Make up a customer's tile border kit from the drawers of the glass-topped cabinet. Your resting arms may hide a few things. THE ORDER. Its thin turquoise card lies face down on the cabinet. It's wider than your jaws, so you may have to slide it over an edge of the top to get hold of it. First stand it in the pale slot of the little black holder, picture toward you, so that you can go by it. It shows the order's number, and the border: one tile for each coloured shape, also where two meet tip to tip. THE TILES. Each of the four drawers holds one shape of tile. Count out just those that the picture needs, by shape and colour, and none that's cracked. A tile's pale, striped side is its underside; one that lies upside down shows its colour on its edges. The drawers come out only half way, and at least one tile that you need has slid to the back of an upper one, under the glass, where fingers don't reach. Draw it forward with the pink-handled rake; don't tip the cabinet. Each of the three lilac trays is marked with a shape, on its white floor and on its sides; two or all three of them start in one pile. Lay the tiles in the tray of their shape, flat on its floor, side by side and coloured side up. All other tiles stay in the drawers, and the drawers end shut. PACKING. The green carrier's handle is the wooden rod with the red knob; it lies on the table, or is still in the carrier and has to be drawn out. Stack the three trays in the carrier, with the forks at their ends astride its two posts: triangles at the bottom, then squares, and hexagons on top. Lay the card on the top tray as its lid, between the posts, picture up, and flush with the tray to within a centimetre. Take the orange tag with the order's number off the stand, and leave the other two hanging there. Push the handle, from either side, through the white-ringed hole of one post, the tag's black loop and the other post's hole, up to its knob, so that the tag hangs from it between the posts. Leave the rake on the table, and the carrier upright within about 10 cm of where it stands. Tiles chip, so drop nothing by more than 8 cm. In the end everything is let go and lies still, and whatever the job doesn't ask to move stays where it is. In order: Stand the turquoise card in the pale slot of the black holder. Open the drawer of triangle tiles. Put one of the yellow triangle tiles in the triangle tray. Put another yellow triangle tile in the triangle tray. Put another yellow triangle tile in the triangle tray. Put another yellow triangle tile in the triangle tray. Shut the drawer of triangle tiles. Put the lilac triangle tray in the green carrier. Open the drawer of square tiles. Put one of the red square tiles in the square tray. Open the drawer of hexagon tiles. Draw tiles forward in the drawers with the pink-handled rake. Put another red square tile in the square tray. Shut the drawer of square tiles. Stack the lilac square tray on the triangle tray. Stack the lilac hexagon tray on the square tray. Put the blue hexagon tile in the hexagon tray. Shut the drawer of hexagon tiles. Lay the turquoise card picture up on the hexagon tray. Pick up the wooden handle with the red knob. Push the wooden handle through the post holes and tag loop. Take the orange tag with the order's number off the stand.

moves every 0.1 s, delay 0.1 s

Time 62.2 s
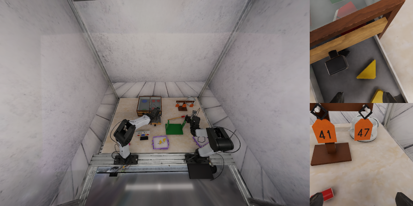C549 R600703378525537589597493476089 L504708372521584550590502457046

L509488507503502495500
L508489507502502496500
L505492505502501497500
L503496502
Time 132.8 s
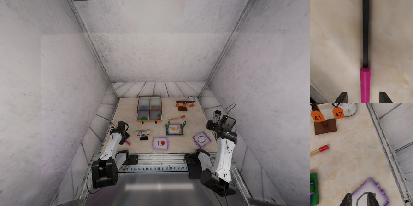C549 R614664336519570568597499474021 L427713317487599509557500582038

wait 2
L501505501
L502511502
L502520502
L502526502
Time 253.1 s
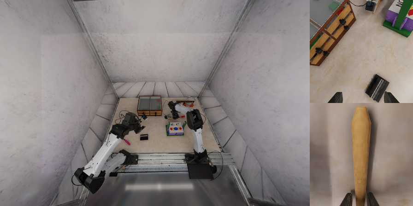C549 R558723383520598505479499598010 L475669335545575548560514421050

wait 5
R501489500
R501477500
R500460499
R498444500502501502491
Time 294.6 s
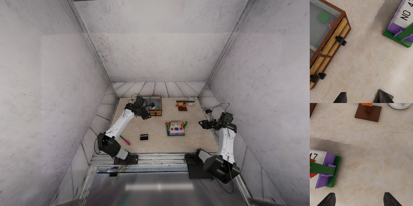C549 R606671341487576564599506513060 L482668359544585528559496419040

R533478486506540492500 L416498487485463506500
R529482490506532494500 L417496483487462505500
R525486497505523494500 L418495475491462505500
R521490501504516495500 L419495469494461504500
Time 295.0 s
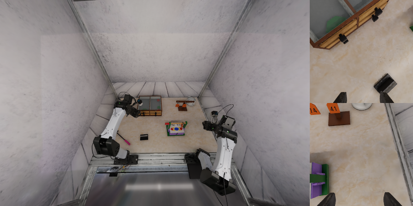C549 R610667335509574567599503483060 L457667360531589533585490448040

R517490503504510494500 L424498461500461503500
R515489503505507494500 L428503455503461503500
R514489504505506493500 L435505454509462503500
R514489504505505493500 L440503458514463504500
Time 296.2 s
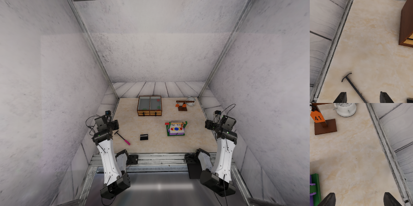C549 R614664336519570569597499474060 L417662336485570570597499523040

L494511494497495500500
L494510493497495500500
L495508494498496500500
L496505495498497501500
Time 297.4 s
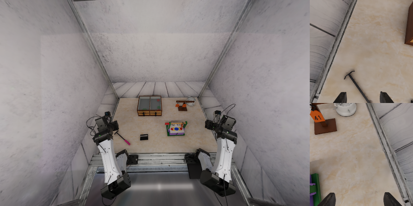C549 R614664336519571568597499474060 L415665335481572567596500527040

hold
hold
hold
hold
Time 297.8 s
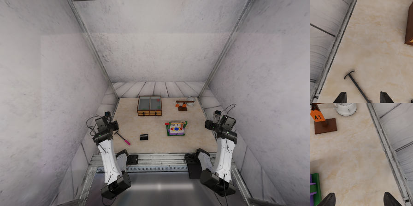C549 R614664336518571568597499475060 L415665335481572567596500527040

hold
hold
hold
hold
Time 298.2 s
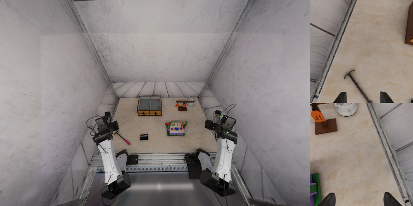C549 R614664336518571568597499475060 L415665335481572567596499527040

done
